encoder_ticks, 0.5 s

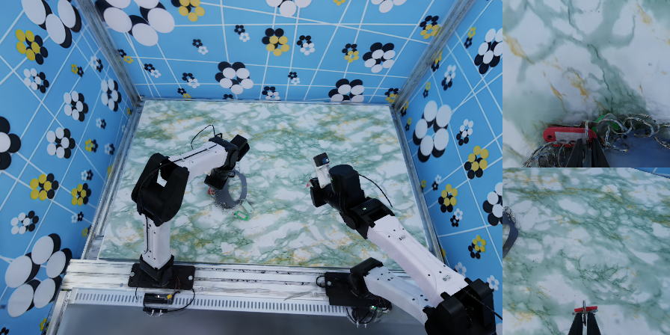R joints 29 57 37 -21 3 2, 280 -163 151, 69 32 -66, 42 -91 1, 3. L joints -30 114 79 -59 -20 -102, 327 175 31, 10 33 -94, 94 -33 -2, 7. Camera -115 12 918, 50 3 -87, 5 -100 -1
2377,2700,2473,1811,2078,2065,3,1705,3351,2949,1378,1825,886,7

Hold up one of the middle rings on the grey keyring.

2377,2700,2473,1811,2078,2065,0,1713,3350,2952,1377,1827,890,7
